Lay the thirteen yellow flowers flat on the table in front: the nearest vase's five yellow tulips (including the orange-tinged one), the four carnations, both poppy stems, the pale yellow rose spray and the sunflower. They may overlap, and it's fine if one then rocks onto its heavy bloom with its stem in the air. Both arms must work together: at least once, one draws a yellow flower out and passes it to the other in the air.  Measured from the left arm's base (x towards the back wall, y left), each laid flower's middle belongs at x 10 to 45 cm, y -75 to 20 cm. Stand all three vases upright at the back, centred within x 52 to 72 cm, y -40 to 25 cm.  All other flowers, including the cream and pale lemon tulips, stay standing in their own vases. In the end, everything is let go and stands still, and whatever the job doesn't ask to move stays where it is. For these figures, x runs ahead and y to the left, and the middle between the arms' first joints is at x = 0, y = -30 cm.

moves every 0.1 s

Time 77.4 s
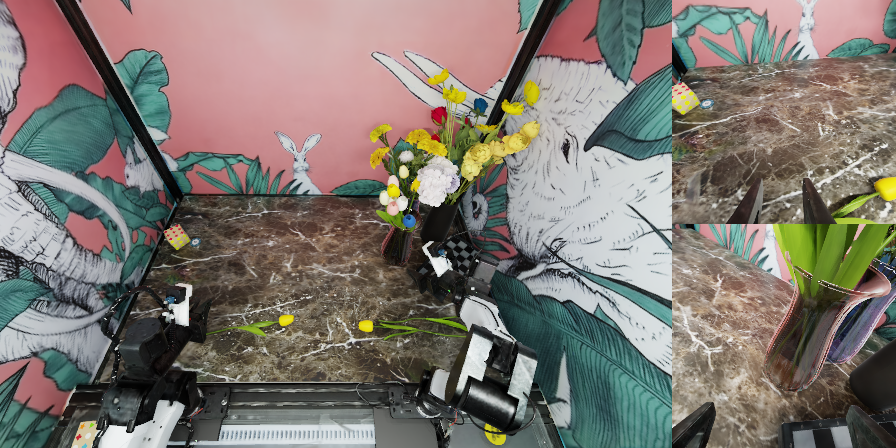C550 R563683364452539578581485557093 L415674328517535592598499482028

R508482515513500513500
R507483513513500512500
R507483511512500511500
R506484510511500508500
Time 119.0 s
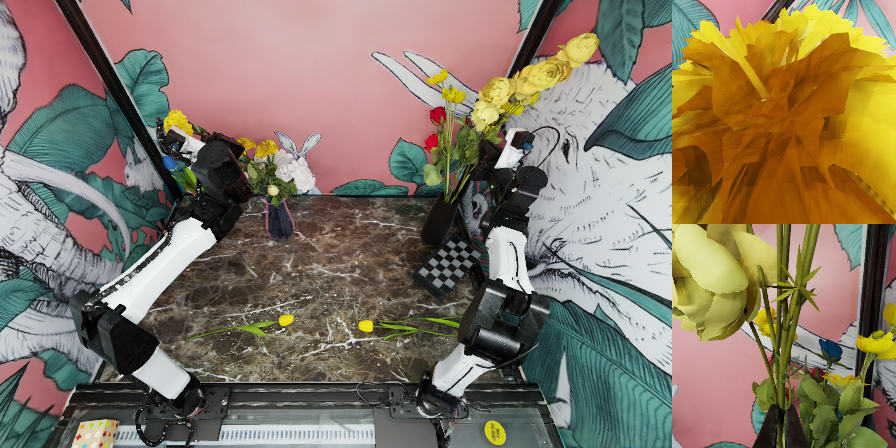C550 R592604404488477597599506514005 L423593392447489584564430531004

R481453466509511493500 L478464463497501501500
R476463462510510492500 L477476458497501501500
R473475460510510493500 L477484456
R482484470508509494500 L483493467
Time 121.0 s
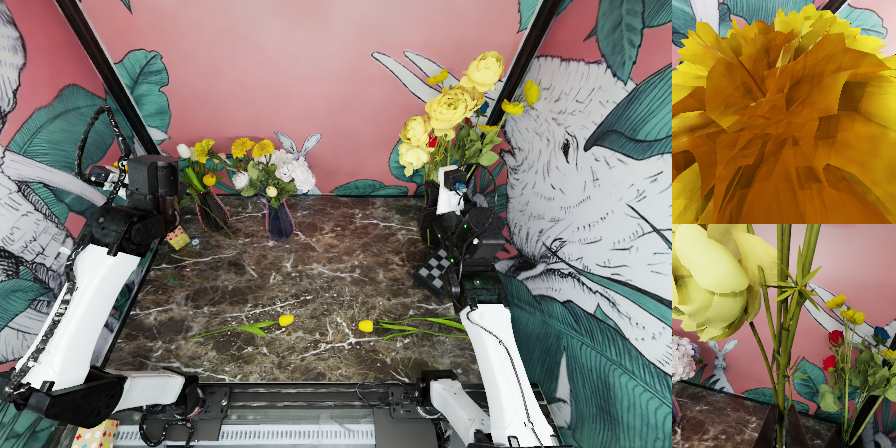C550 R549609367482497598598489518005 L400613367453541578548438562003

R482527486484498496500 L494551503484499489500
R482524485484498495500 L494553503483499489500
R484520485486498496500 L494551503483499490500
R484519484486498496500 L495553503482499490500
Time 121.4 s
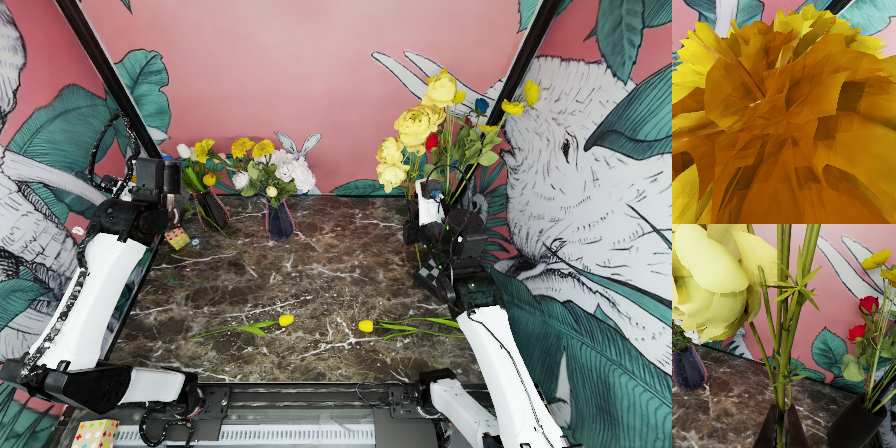C550 R541621364476517596596489526005 L398626369458557570542444571003

R484520484486498496500 L495554503482499489500
R485518486488498496500 L495550502484499490500
R484519487487498496500 L495552501483498490500
R484522488486498496500 L496552501483498490500
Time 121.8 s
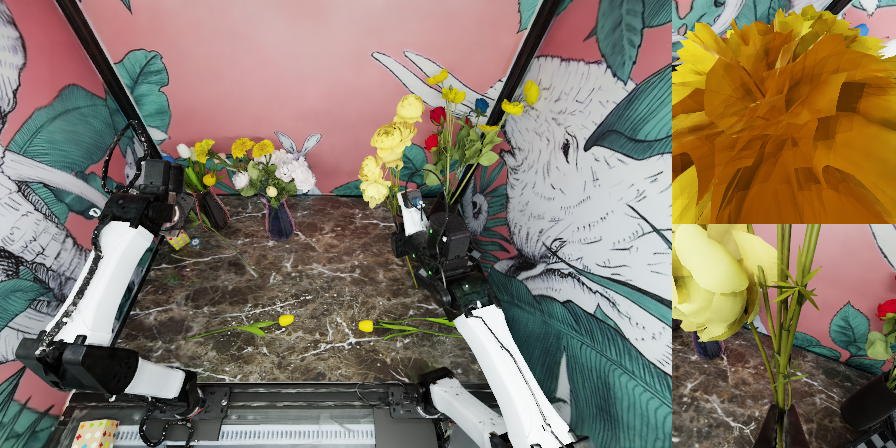C550 R534630360472533590594489533005 L397640371464572560537452580003

R485520490486499497500 L495549500484498490500
R484522489486499497500 L495551500483498490500
R483523489485499498500 L495552499482498490500
R485518490487499498500 L496547498483498491500
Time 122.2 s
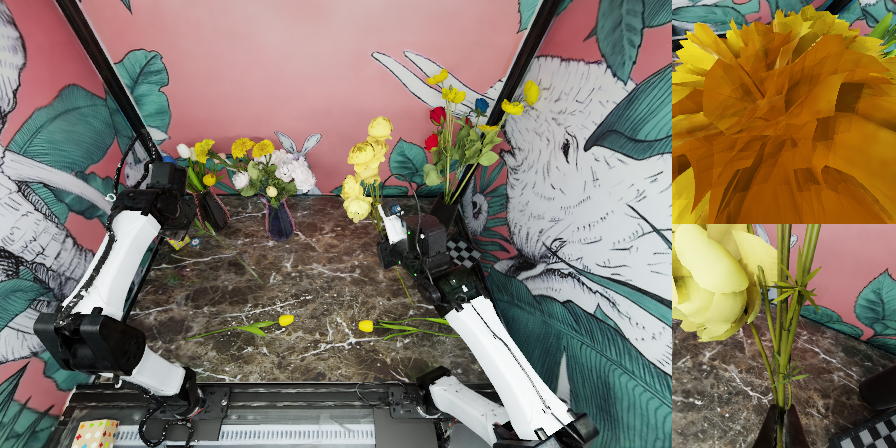C550 R526641356470550581591491540005 L395653373471583547532462587003

R484520490486499498500 L496549497483498490500
R483520490485499498500 L495549496482498490500
R484518491487499499500 L495545495484498491500
R483520490486499499500 L496548495482498491500
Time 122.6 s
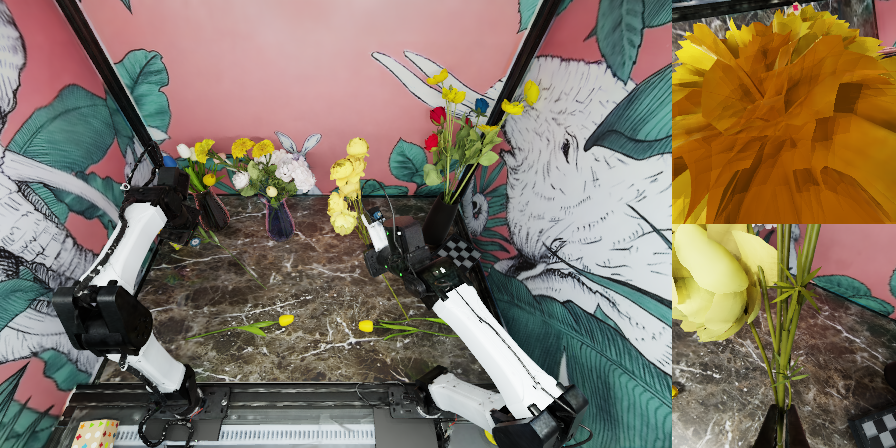C550 R520651353469565570589495545005 L394667375480592533527473592003

R483521490486499499500 L497548495482499490500
R482518490487499499500 L496543494483499491500
R482519491486498499500 L496543494483499491500
R480520490485498499500 L496541495484499491500
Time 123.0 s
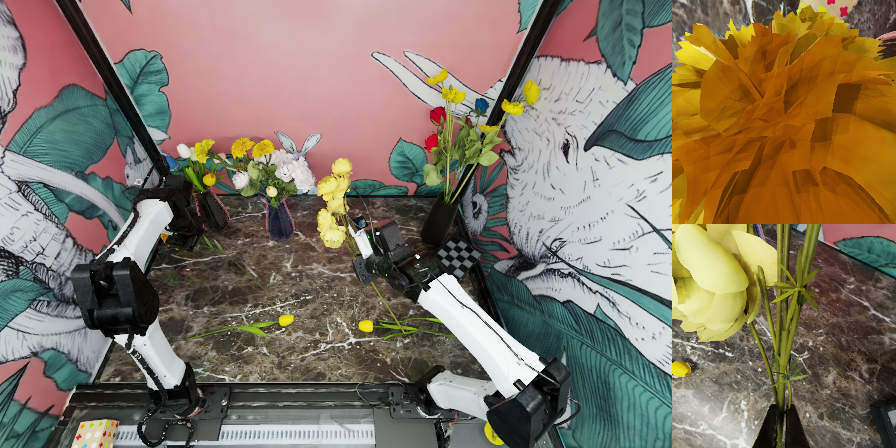C550 R514662350470577557588499548005 L393681376489598518524485596003

R481518491486498499500 L497537495485500492500
R480518490486497499500 L497541494486500493500
R480518489486497500500 L498542492487500494500
R479519489486497500500 L498544492489500494500
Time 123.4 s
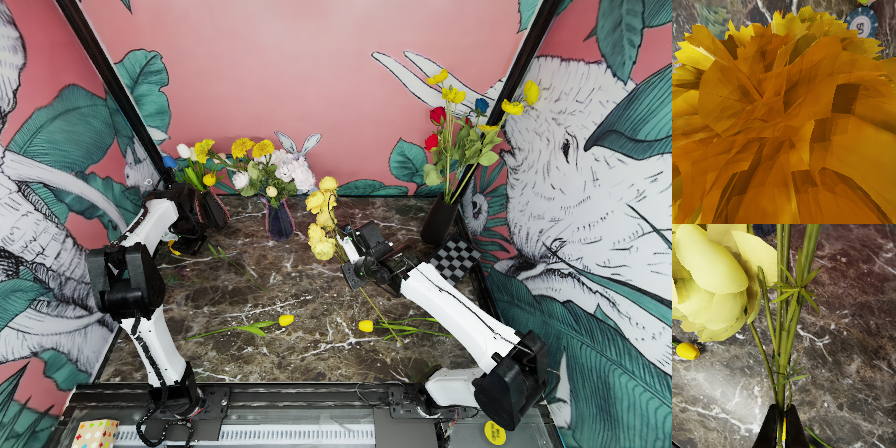C550 R509671347471586542586503551005 L392693377497600506523495597003

R484511492490498501500 L498534493491500496500
R484513491489498500500 L498538491493500498500
R482516491488498500500 L498542490495500500500
R479519491486497500500 L498545489496500500500
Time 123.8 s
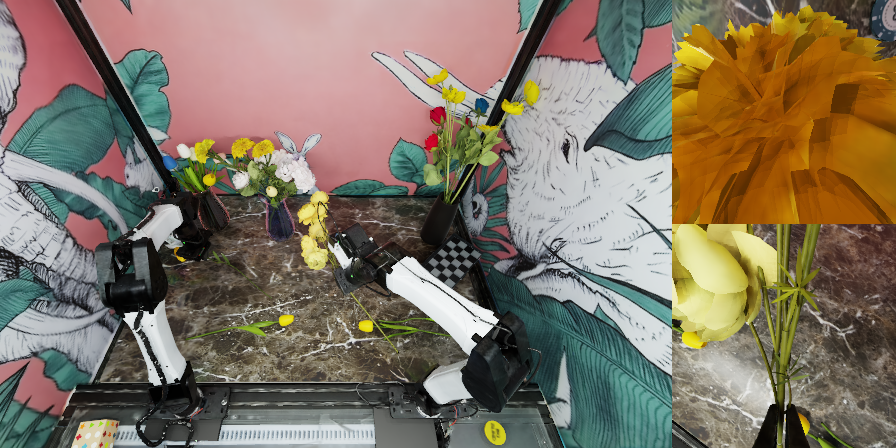C550 R504679344473591530584508553005 L393704376500600502523498597003

R479526489484496499500 L497541491496500500500
R479528488482496499500 L497534494
R480524489484496499500 L496525495
R482526491486497500500 L496518493
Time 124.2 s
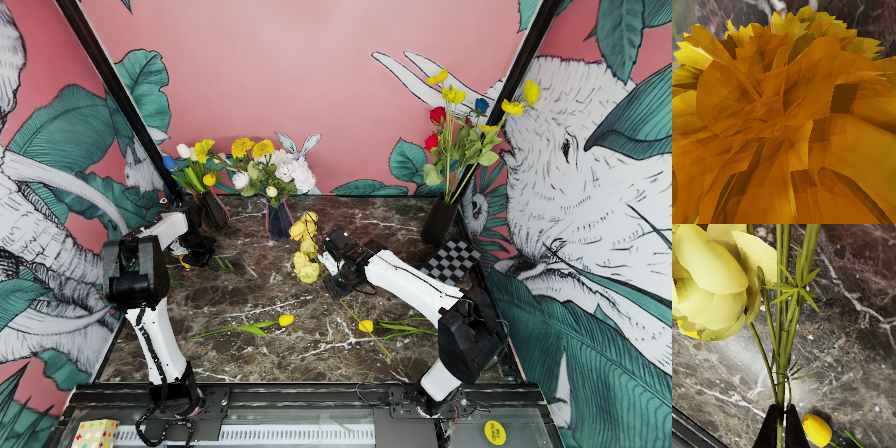C550 R499691341475596513583514555005 L393712377500600503523497597003

R485529492488498500500 L497513490497499501500
R486533493489498501500 L497510488496499501500
R489524495492498501500 L497509486495499501500
R493525495495499501500 L497508487495499501526
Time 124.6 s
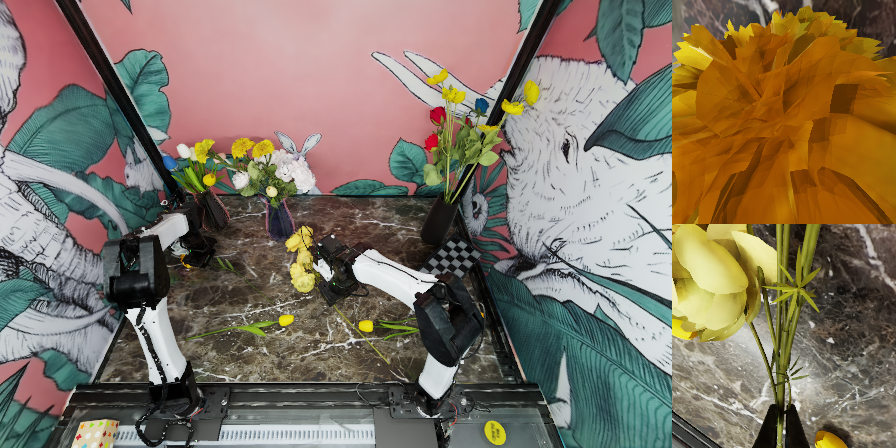C550 R496700340477597503582518554005 L393713377500600504523496597008

R495523496 L497507487495499501526
R496525497 L497506488495499501516
R496524498 L497504491496499501500
R495520500 L497503493497499501500
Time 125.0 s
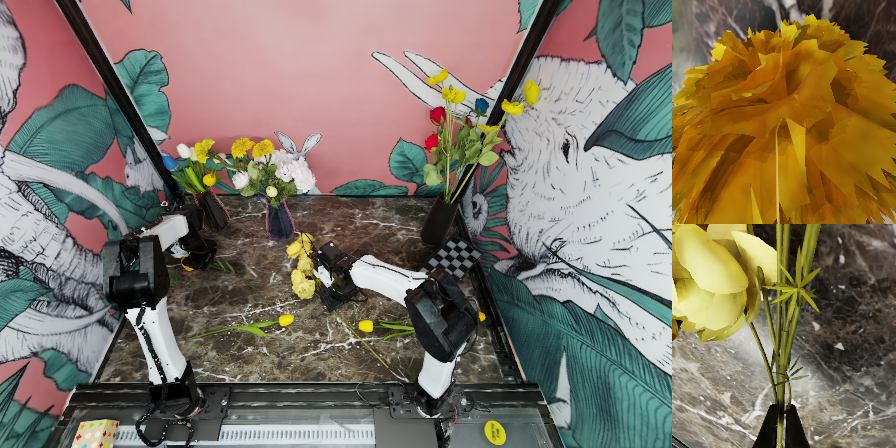C550 R496708339477597501582519555005 L392714376500600502523498597028

R495513500 L498502494
R495510500 L499502495
R496510499 L500501498
R497511498
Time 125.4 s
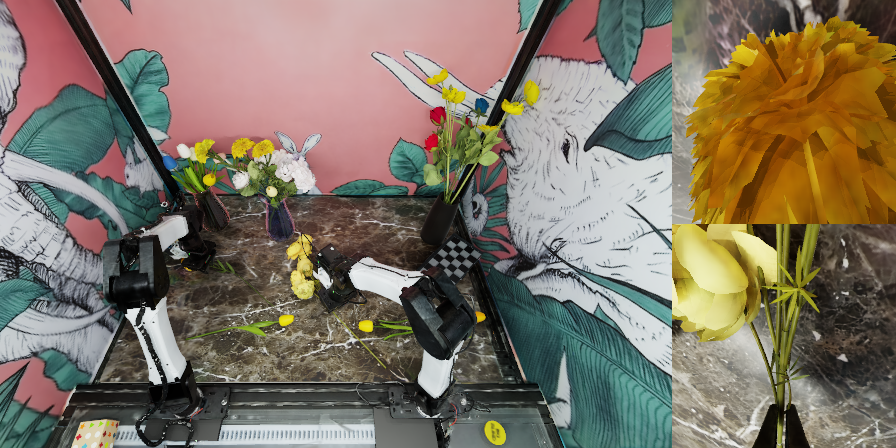C550 R495711340476597503582519555005 L392715374499600500523500597028

R498512497
R498512496
R498510497
R498507497
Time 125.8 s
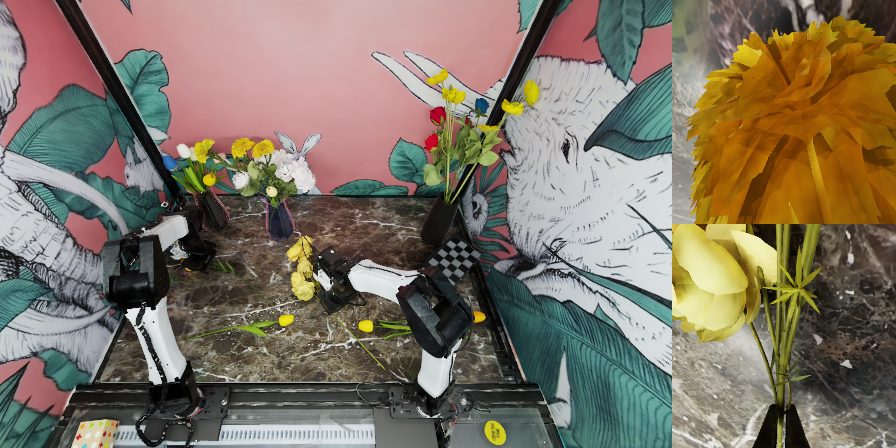C550 R495714340476597503581519555005 L392715374499600499523501597028

R498506497
R499505496498500500526
R499504496498500500526
R500503495498500500517
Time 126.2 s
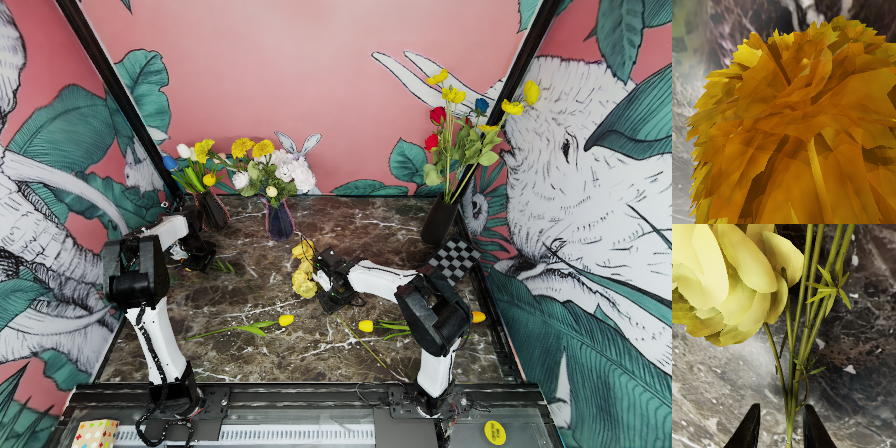C550 R495715340475597503581519555030 L392715374499600499523501597028

R501502496
R501501497
hold
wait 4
R503492499 L500490500
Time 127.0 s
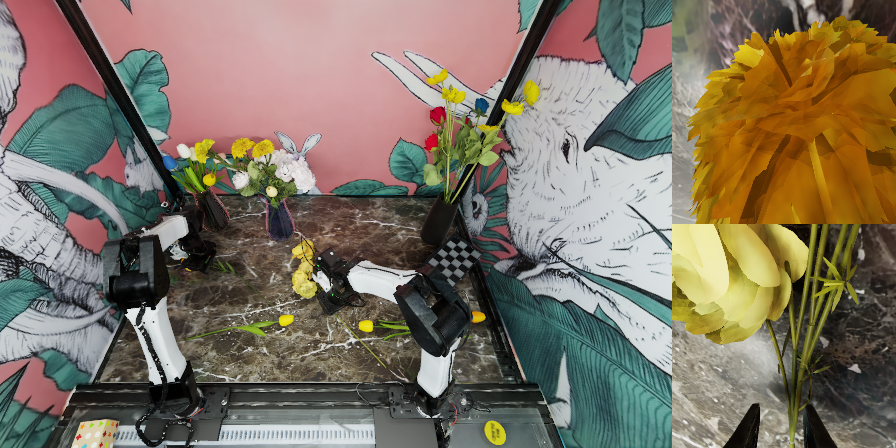C550 R495715339475597502581520555030 L392715374499600499522501597028

R505484499 L500481500
R510465499 L501461502503501501500
R512446502 L502441505507502502500
R516427507505501503495 L503432509515505504500
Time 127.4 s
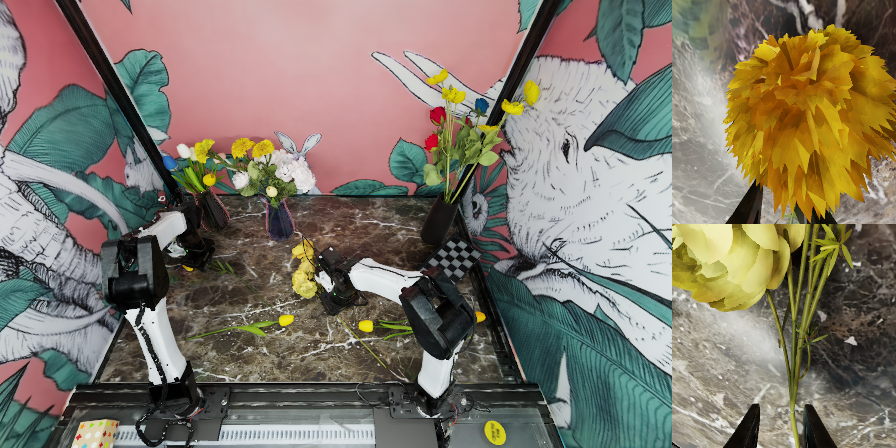C550 R498709337477597498582520553030 L392709374499600499523501597028

R522418511508502504495 L504429510522507506500
R535426515511506504495 L507433513526509508500
R546437519514510503500 L509442515526511509500
R554448525516513502500 L509449520527511509500
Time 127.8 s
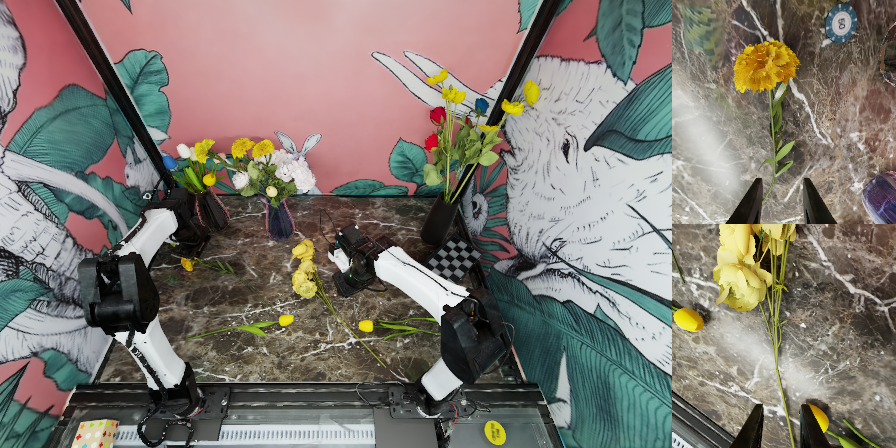C550 R507688343472595511586520547025 L395691376494598521529482594028

R556452531519514502500 L509450524528511509500
R550459530518512501500 L508452524527510509500
R544465527517510500500 L507452525526509508500
R538468525516508500500 L507454525525509508500
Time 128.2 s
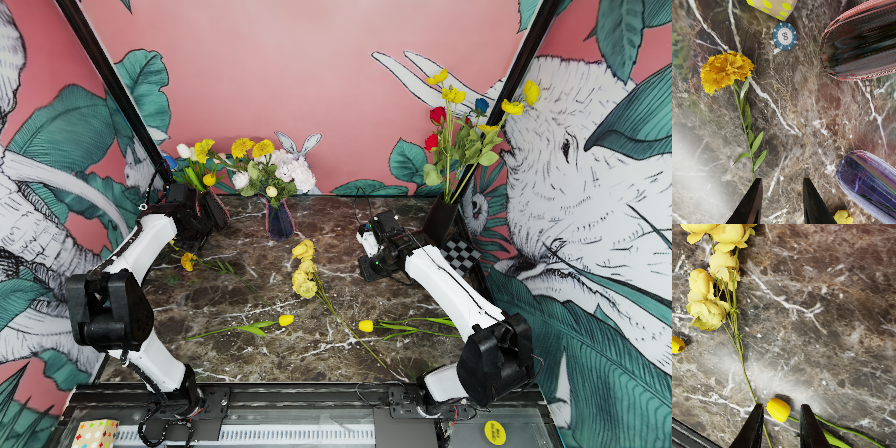C550 R522678351473592527592517536025 L398681380491591539538467586028

R526474520514505500500 L504464519520507506500
R527472522515506500500 L505463518519507506500
R529469525517506501500 L506460519520507506500
R536465530519509501500 L508455521523508507500
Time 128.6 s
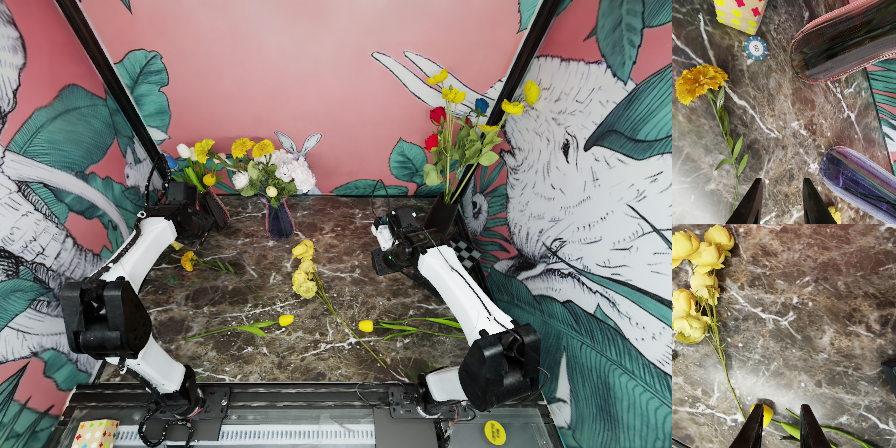C550 R531675356475590535595515528025 L400676384490586550544458580028

R527468525518506501500 L507459517520506506500
R525466525518505501500 L507457517521506506500
R528465526519506501500 L507456519522506507500
R536462530520508502500 L508453520524507507500
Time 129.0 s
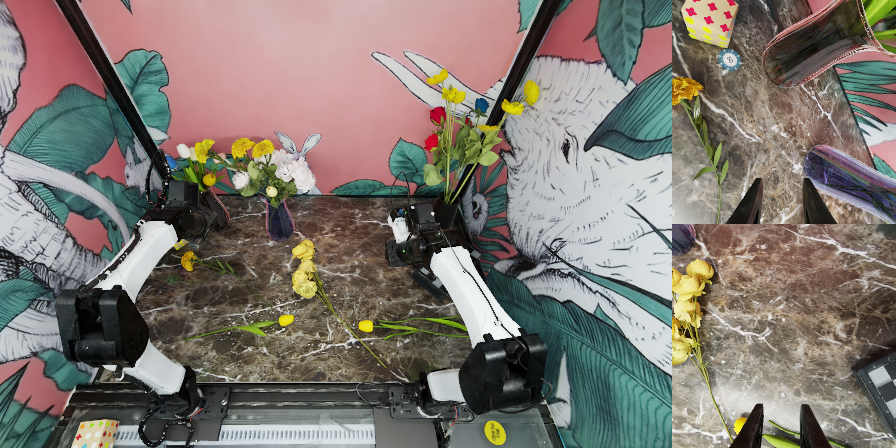C550 R540671361478586545597514521025 L403670387490579561549451572028

R527464525518506501500 L506457517521506506500
R525462525519505501500 L506454518522506506500
R527459527520505501500 L507452518523507507500
R533454531522507501500 L510450519525508507500
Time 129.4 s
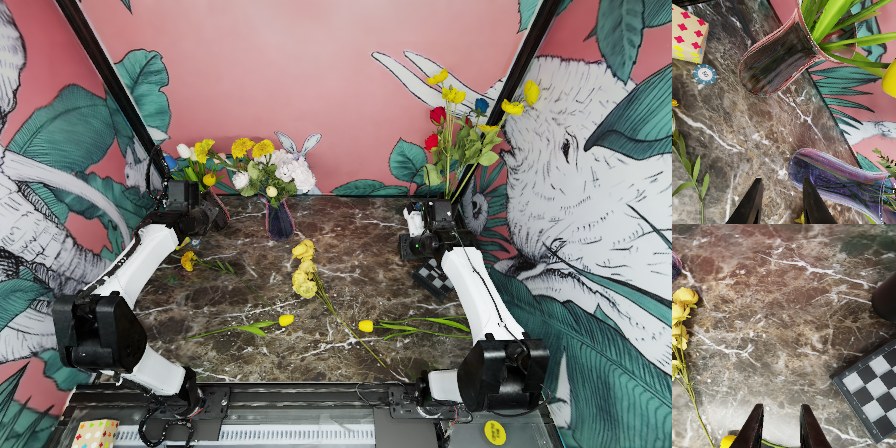C550 R549668366481582554598514513025 L405664391490570571555445563028

R528457527520506500500 L508454516522506506500
R526457527520505500500 L507452517523506506500
R528458528520505500500 L508450518524506506500
R537456531522508500500 L509448519526507507500
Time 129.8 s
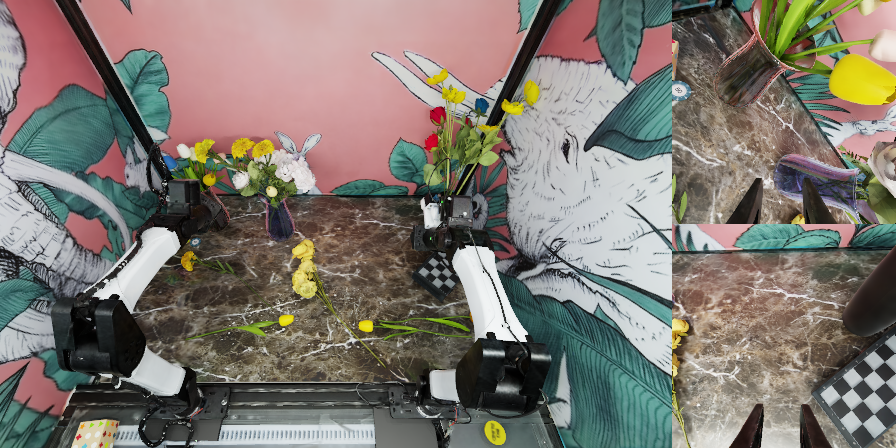C550 R557663371484577562599515507025 L407660394491562578559440554028

R528461527519506499500 L508452515523506506500
R528462528519506498500 L507451515524506506500
R530462529519507499500 L507450516525506506500
R539458532520509500500 L508448518527507507500
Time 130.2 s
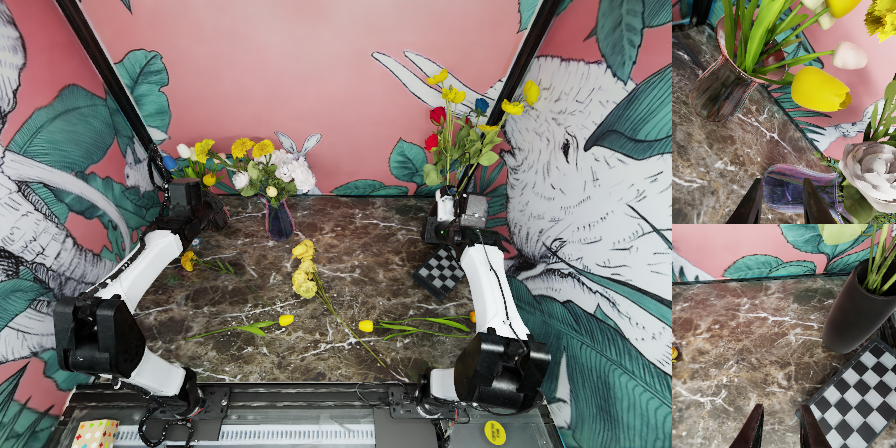C550 R567658378489569572599515500025 L409655399493550586564436543028

R531461527518507499500 L507451514524506506500
R530459528519507499500 L507453515524507506500
R531459529519508499500 L508457517524507506500
R539456532521510500500 L509459519525508506500
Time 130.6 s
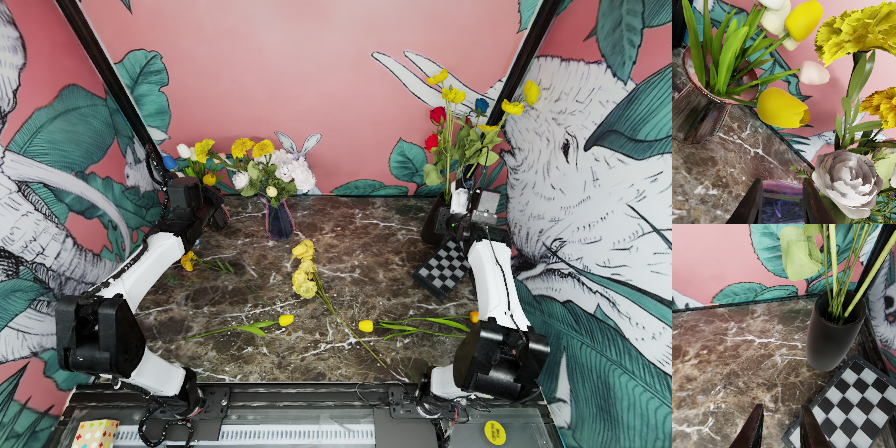C550 R576654384494562579598517493025 L410650403494538593568434531028

R532460527518508499500 L508463516521507505500
R531459527519508499500 L507469514519507505500
R532457529520509499500 L506471511517506504500
R538455533521511499500 L506472511517506504500
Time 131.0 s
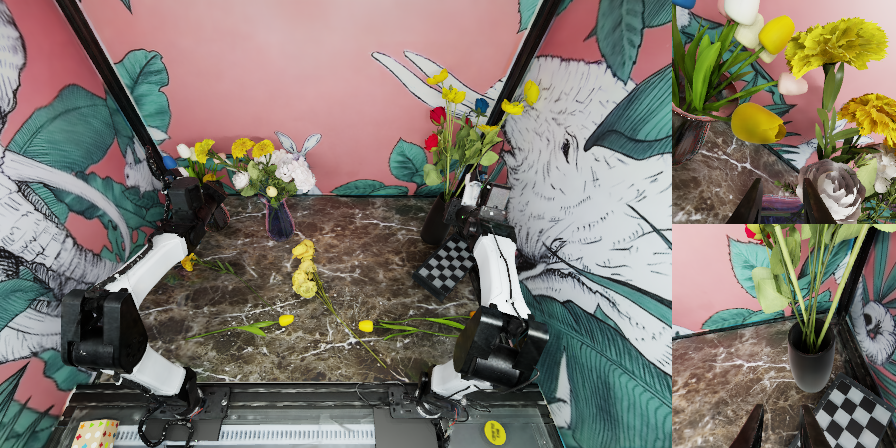C550 R584651391500554584597520487025 L411647406497528596571433522028

R532459527519509499500 L506474508515505504500
R530460525518509498500 L505475506513505503500
R528461523518508498500 L504476503511504503500
R529461524518509497500 L503476502510504503500
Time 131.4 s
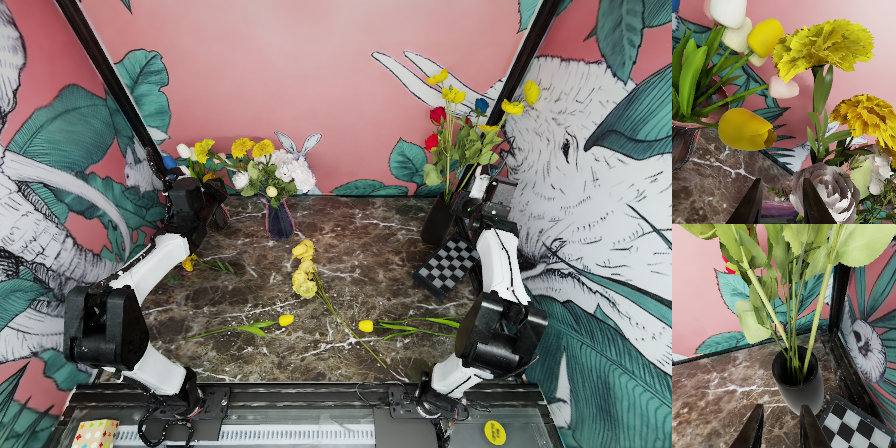C550 R591648398505547588596524483025 L412646408498525597572433518028

R528463522517509497500 L503478502510503503500
R525464518515508497500 L502478502509503502500
R522464514514507496500 L501480501508502502500
R521464511513506496500 L501484500507501501500
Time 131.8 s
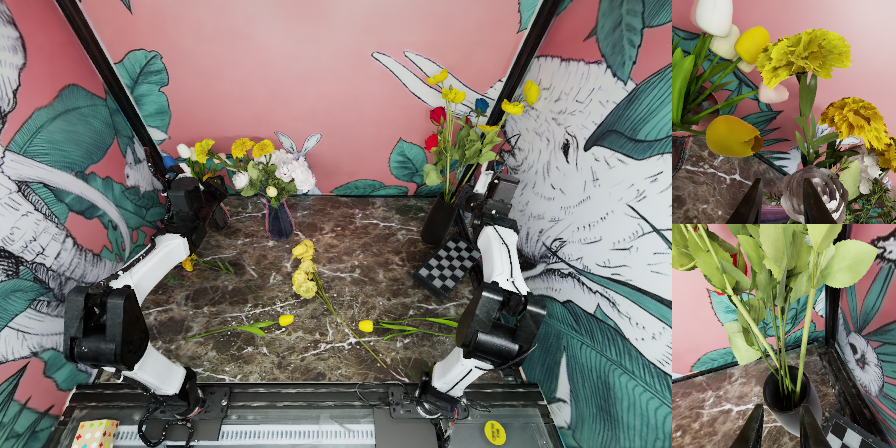C550 R595647402508542590594526480025 L413644408500520598573433513028

R519466510513506496500 L500488500505501500500
R519468511512506496500 L499491499503500500500
R519469511512506496500 L499495499
R519469511511506496500 L499497498
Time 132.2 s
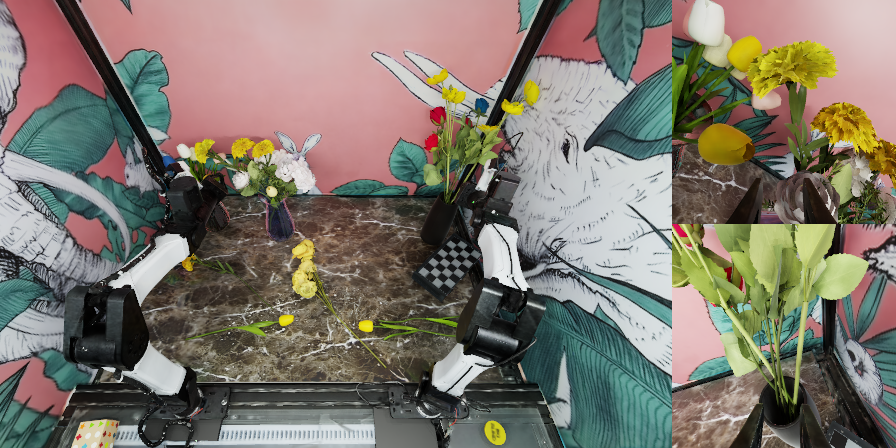C550 R597646404509539592594527479025 L413642409501517599574433511028

R518469509511506496500 L499497498
R516469506511505496500 L500497498
R514470504510505495500 L500497498
R513471503509504495500 L500497498
